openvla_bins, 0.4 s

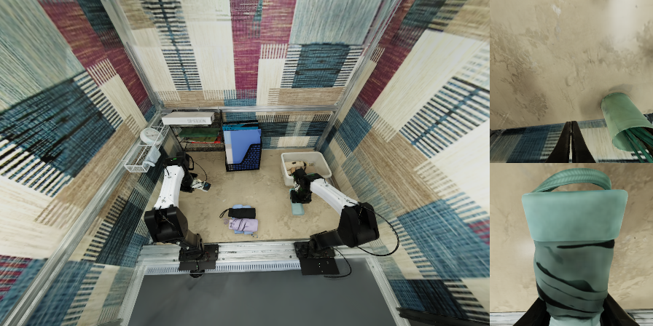R 308 232 850, 0 62 78, 100 2 -2, 47. L -288 144 792, 0 58 81, -21 80 -57, 0. Camera 889, -1 -63 -78

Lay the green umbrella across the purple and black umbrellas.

92 127 111 130 127 129 100 128 128 128 128 128 128 0
